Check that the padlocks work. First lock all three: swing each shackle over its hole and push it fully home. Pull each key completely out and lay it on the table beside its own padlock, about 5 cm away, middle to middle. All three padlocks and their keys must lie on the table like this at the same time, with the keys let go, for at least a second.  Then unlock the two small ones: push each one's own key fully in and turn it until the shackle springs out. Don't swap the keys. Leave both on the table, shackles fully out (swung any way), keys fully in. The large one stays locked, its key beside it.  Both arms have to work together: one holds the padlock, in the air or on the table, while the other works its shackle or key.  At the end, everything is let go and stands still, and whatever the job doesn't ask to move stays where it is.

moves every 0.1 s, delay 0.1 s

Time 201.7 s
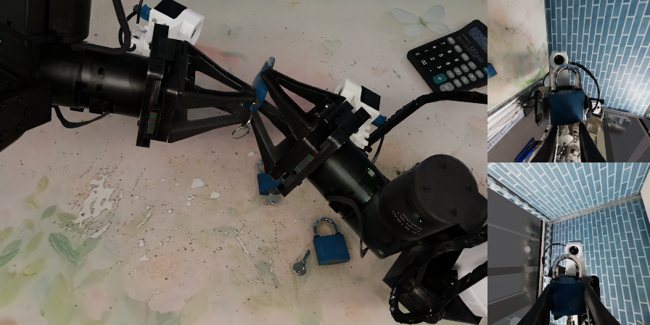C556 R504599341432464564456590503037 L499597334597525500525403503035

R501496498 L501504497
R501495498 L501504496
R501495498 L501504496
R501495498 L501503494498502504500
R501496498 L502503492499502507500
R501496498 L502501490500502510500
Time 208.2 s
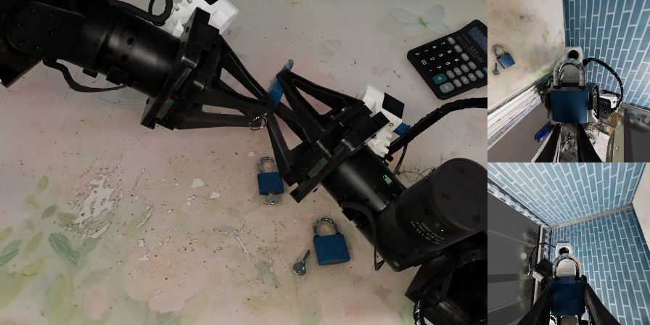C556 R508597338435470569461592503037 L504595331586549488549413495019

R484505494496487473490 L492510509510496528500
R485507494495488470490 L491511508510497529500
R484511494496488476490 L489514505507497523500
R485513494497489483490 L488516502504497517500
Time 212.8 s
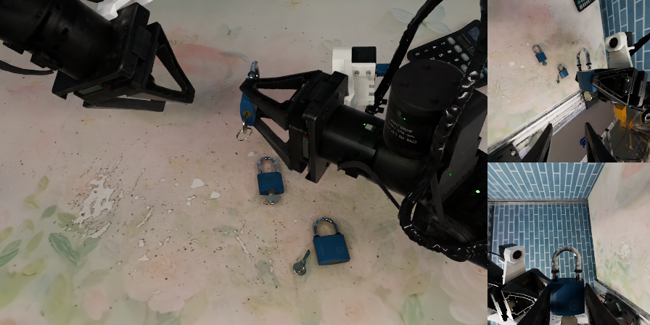C556 R500609345415513552514599497037 L480599338561579511577444469037

R496541521498500475490 L458517506514506514500
R498538519498500478490 L461515506513505513500
R498541519498500476490 L461515509515505513500
R498543519498500475490 L461516512516506513500
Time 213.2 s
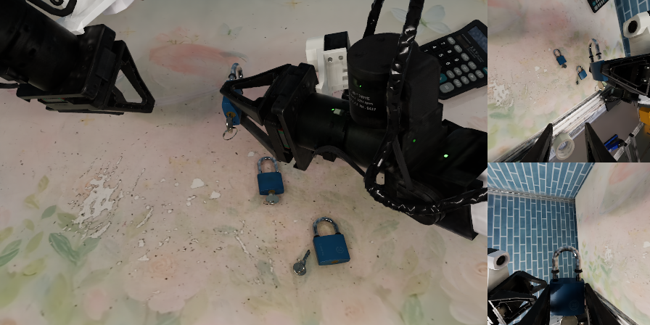C556 R496614349417526549529596498037 L471604340554582517580455461037

R499539519498500477490 L465514512515505512500
R500541519498500476490 L465514514516506512500
R500543518498500474490 L464515516517506513500
R502540517498501476490 L467513514515505512500
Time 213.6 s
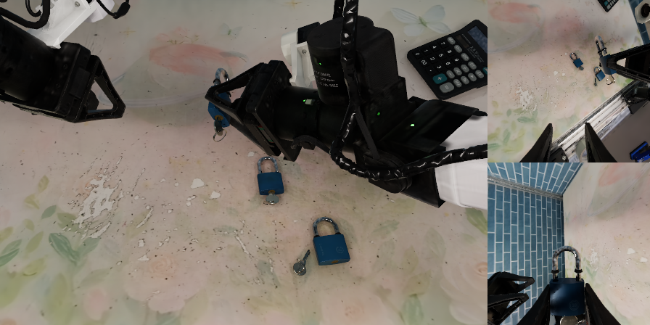C556 R492621354420540545545589501037 L462610344548584525582468452037

R503543517498501474490 L466513516516505512500
R502546516498501473490 L466513518517506513500
R502542514498501475490 L469512516515505512500
R502546514498500472490 L471510516515505511500
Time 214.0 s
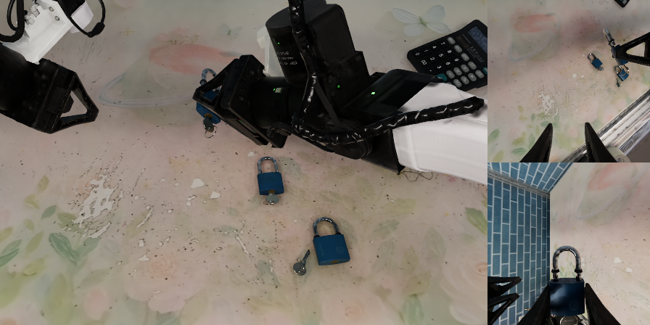C556 R488628360427552543560580504037 L453616349541584535582483445037

R503550515498500469490 L473509516515505511500
R501553519499499466490 L479505511511504508500
R502557518498499464490 L487499506508502506500
R506559515498499463490 L493494503506501504500
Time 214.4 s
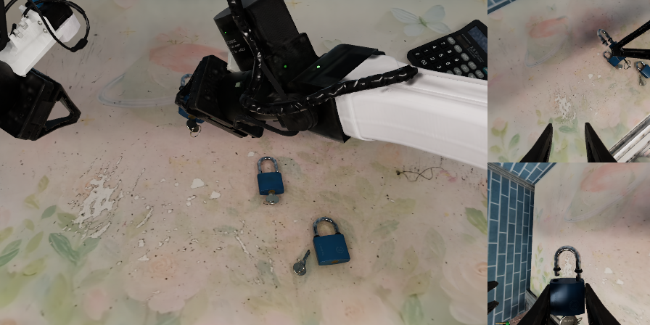C556 R481636366437566541575566508037 L447621353537583542580495440037

R508559514498498462490 L494495500503500503500
R511559513498498462490 L494496498502499503500
R513559512498498461490 L494497497
R517560510498499460490 L495497497
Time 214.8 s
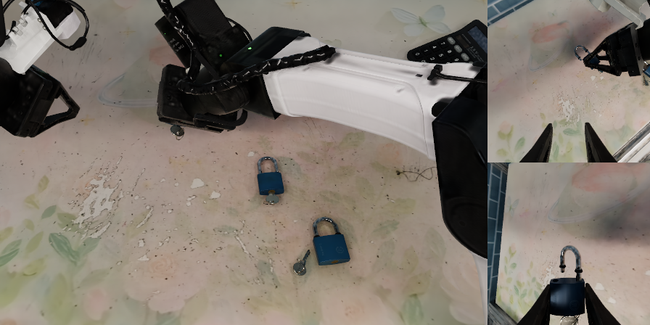C556 R474648373453579540588545514037 L447620354536582545579498439037

R519561507497499459490 L496498498
R525557502497499462490 L498501498
R530552499497499464490 L499502498
R538546493496501471490 L500502498
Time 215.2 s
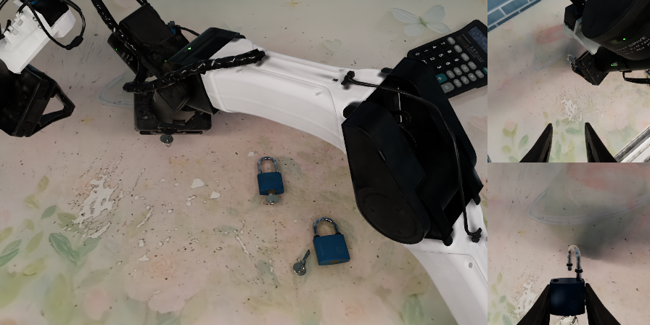C556 R468661377472588539596522519037 L446619354534582546580501440037

R539540493497502477490 L500501498
R538533492497503482490
R537532491497504484490
R534527492498504486490
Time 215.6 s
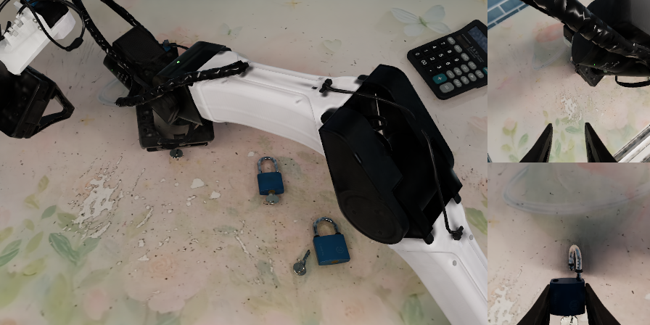C556 R471668376481591537597512521037 L445619353534582546580500440037

R532522494499504488490
R531517495499504489490
R531514494499504489490
R530510494499504490490
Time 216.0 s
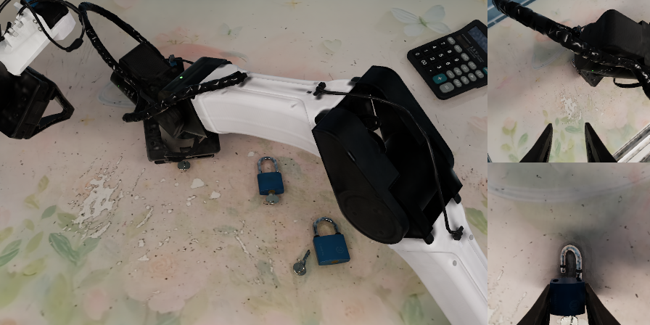C556 R473674374484592536597509521037 L445619353534582545580500440037

R530508494499504490490
R532507493499504490490
R531508493499504490490
R531508493498504489490
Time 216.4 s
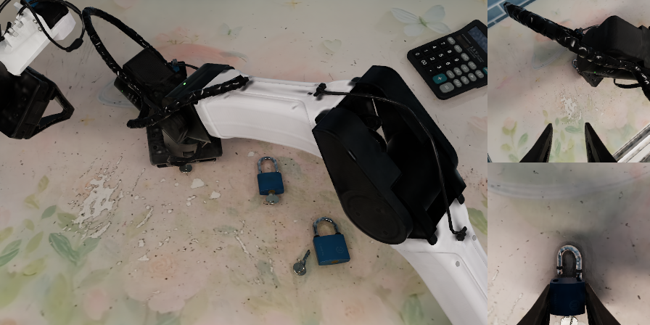C556 R474675374482591538597510521037 L445619353534582545580500440037

R531508494498504488490
R530508494498504488490
R531508494498504488490
R531508494498504488490
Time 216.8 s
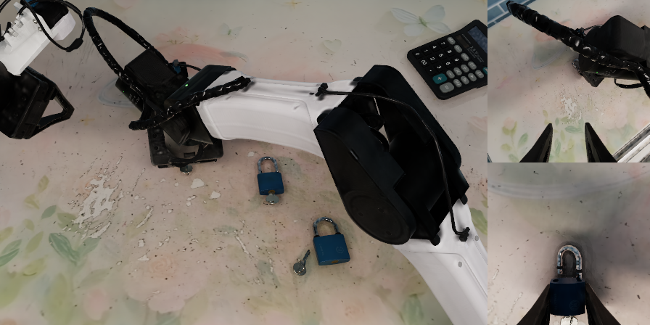C556 R474675374482591538597510521037 L445619353534582545580500440037

R528508494497503489490
R523508493497502490490
R518508492496502492490
R514507493496501494490
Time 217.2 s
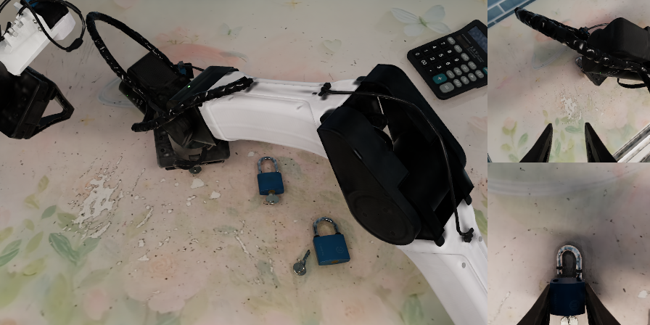C556 R478676373489592539598504519037 L445619353534582545580500440037

R507503496498500497490
hold
hold
hold
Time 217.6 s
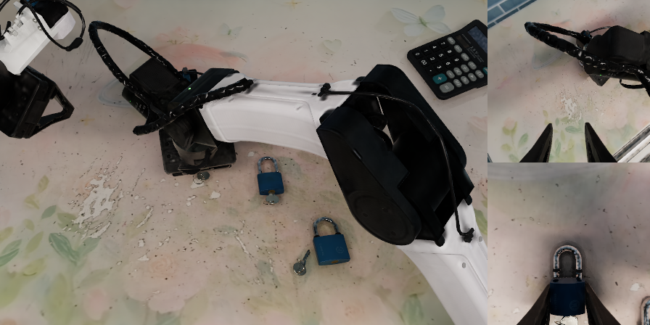C556 R481677372493593537598501519037 L445619353534582546580500440037

hold
R500500500499500500532
R500499500499500500532
R500498500499500501528
R497496501
R497486501
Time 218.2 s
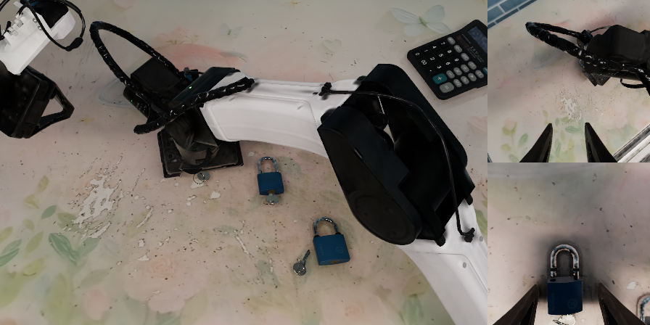C556 R482677371494593536598500518068 L445619353534582546580500440037

R497476501
R500464497
R501454495501500503500
R512446483502500504500
